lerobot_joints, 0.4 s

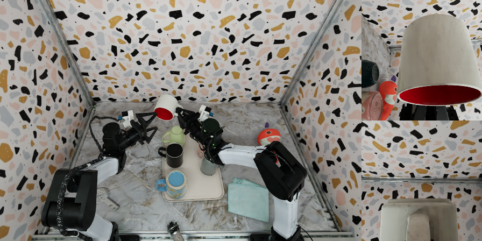R joints 38 114 67 53 0 92, 452 59 259, 77 62 10, 6 9 -99, 14. L joints -4 89 39 49 45 -85, 402 160 245, 66 -75 -1, -5 -6 100, 95. Camera -120 64 882, 64 -2 -77, -1 -100 1
{"right_j1.pos": 38.4, "right_j2.pos": 114.5, "right_j3.pos": 67.0, "right_j4.pos": 53.3, "right_j5.pos": -0.1, "right_j6.pos": 91.6, "right_grip.pos": 14, "left_j1.pos": -3.9, "left_j2.pos": 88.8, "left_j3.pos": 38.7, "left_j4.pos": 49.0, "left_j5.pos": 44.6, "left_j6.pos": -84.7, "left_grip.pos": 100}

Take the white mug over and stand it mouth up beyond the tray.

{"right_j1.pos": 38.4, "right_j2.pos": 114.5, "right_j3.pos": 67.0, "right_j4.pos": 53.3, "right_j5.pos": -0.1, "right_j6.pos": 91.6, "right_grip.pos": 0, "left_j1.pos": -8.5, "left_j2.pos": 90.6, "left_j3.pos": 46.5, "left_j4.pos": 43.6, "left_j5.pos": 37.6, "left_j6.pos": -81.2, "left_grip.pos": 100}
